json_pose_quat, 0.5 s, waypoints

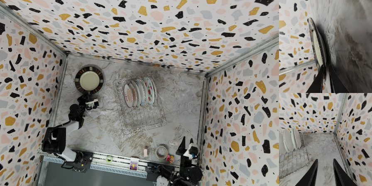R 282 -379 297, 92 -10 -38, -10 -99 4, 36. L 466 339 20, 91 0 -41, -41 -1 -91, 13. Camera 399 -89 1119, 12 2 -99, 16 -99 0
{"right": {"position": [0.282, -0.379, 0.297], "rotation": [0.043, 0.829, -0.031, 0.557], "gripper": 0.036}, "left": {"position": [0.466, 0.339, 0.020], "rotation": [0.384, -0.597, 0.589, -0.386], "gripper": 0.013}}

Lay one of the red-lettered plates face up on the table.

{"right": {"position": [0.282, -0.379, 0.296]}, "left": {"position": [0.409, 0.334, 0.006], "rotation": [0.332, -0.629, 0.608, -0.352], "gripper": 0.035}}
